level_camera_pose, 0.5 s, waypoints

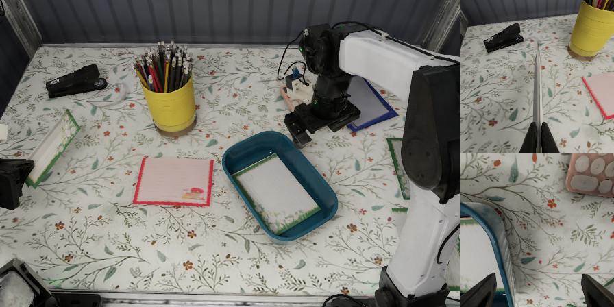R 174 612 476, 0 100 4, 88 -2 47, 88. L -392 561 372, 24 50 83, 96 -1 -28, 4. Camera 704, -1 82 58, 100 2 0
R543653369500600504588498547088 L402640343524550583596499472004

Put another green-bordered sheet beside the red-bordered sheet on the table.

R523652343501600500587499550089 L402640343524551583596499472000
